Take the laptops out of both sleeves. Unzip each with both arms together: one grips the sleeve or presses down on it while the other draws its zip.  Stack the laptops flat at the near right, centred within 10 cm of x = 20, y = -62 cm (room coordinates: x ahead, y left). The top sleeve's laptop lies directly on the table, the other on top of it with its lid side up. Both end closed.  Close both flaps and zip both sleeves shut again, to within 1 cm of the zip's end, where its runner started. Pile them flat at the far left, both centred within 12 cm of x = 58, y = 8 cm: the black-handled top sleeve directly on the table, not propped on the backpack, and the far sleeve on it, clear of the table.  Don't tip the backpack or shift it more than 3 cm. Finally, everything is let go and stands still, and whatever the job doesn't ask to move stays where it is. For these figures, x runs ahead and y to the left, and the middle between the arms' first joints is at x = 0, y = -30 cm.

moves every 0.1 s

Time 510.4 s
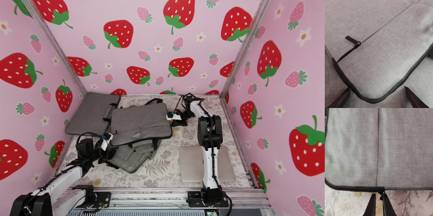C551 R512706374435575489485501599013 L420706340540561568585502447070

L509479500505508502500
L509476501506510503500
L509478501506510503500
L509482501505509502500
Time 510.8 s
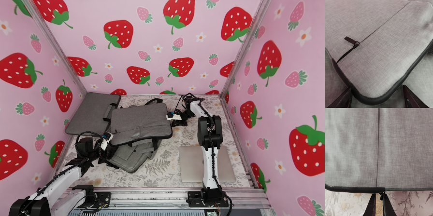C551 R512706374435575489485501599013 L420704340540562568584505446070

L509484502505508500500
L509484502505507499500
L509484502505507499500
L509484502505507499500
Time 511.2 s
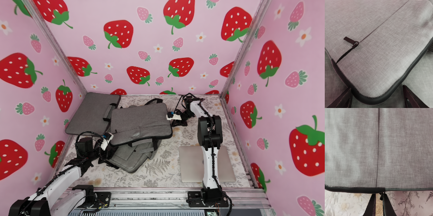C551 R512706374435575489485501599013 L420704340540562567583507444070

L509485502505506498500
L509487502504506498500
L509489502504505497500
L509490502504505497500
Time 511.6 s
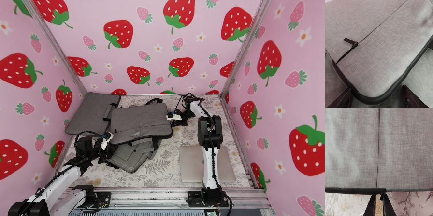C551 R512706374435575489485501599013 L420702340540562567582508443070

L508492502503504497500
R498500499 L508492502503504497500
R498500499 L507493502503504497500
R498500499 L506494501503503498500
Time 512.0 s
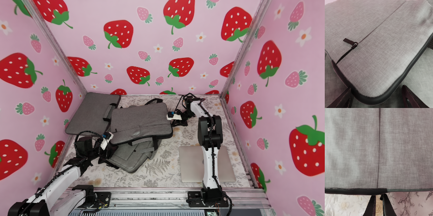C551 R513706374435575490485501599013 L420701340541562567582508443070

R497500499 L506494501503503498500
R497500499 L506494501503503498500
R498500499 L506495501502503498500
R498500499 L506495501502503498500
R497500499 L506495501502503498500
R498500499 L506495501502503498500
R498500498 L506496501502503498500
R498500499 L506496501502503498500
R498500499 L506495501502503498500
R498500499 L506495501502503498500
R498500499 L506496501502503498500
R498500499 L505491501505507503500
R498500499 L505486500508511508500
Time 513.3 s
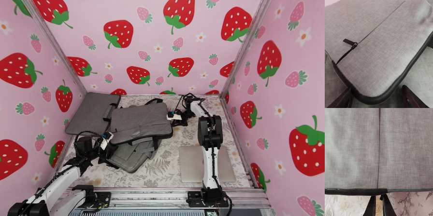C551 R513706374435575490485501599013 L420701340541561568581511442070

R498500499 L503484500511515512500
R498500498 L502484499513517514500
R498500498 L503489499511513513500
R498500498 L505494498508507511500
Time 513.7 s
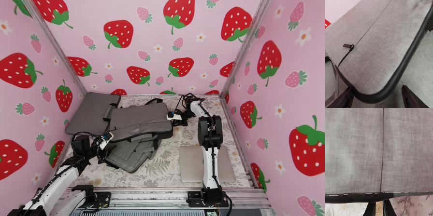C551 R513707374435575490485501599013 L419696341540559570572528436070

R498500498 L507498499504496507500
R498500498 L509502501502488505500
R498500498 L510505502500482502500
R497500499 L509507503499479499500
